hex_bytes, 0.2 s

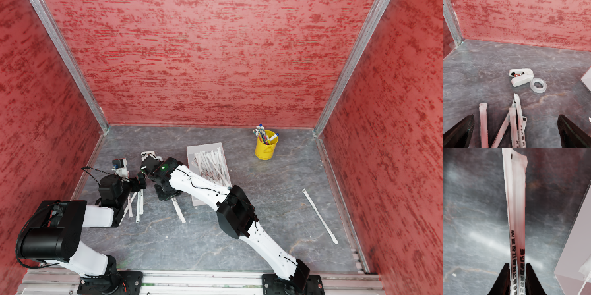R -187 822 428, -11 97 22, 89 0 45, 14. L -358 798 512, 0 34 94, 100 -8 3, 89. Camera 894, 1 78 63, 100 -1 0

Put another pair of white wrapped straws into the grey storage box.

87F930758825834874DB5800800800800800800000
